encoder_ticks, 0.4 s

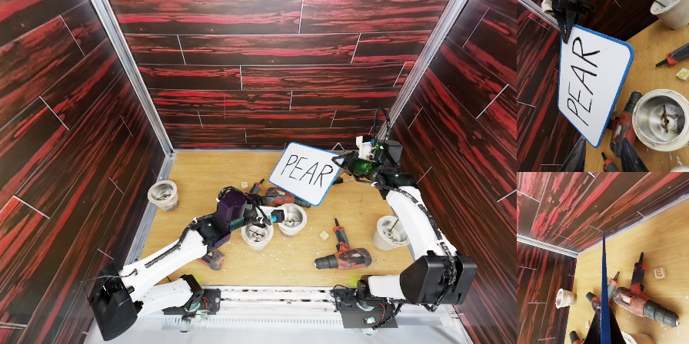R joints -2 78 73 -24 -35 39, 398 -217 309, 72 56 -42, 6 -65 -76, 5. L joints -47 63 45 1 9 54, 246 10 269, 54 -79 -29, -64 -17 -75, 30. Camera -134 62 897, 63 0 -78, 0 -100 -1
2021,2933,2877,1773,1647,2491,5,1519,2762,2563,2064,2145,2662,30

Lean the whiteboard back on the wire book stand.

1963,2919,2767,2013,1672,2393,0,1483,2944,2790,1699,2080,2554,25
